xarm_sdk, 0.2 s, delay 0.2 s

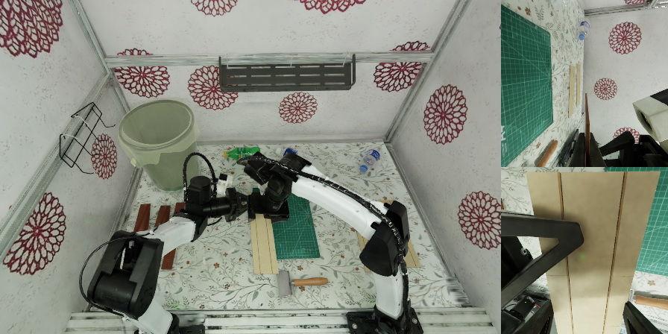R 272 20 183, 0 26 -97, 0 -97 -26, 67. L 339 43 177, 26 -93 -25, 0 -26 97, 2. Camera -104 68 878, 64 -3 -77, -7 -100 -2
right.set_servo_cartesian([272.2, 20.4, 183.4, -165.2, -0.2, -0.1])
right.set_gripper_position(608)
left.set_servo_cartesian([339.1, 42.5, 176.7, 104.4, -3.8, 14.6])
left.set_gripper_position(15)

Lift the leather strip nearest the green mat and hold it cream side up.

right.set_servo_cartesian([272.5, 20.4, 183.3, -165.1, 0.2, -0.1])
right.set_gripper_position(847)
left.set_servo_cartesian([339.1, 42.5, 176.6, 104.4, -4.2, 14.5])
left.set_gripper_position(0)
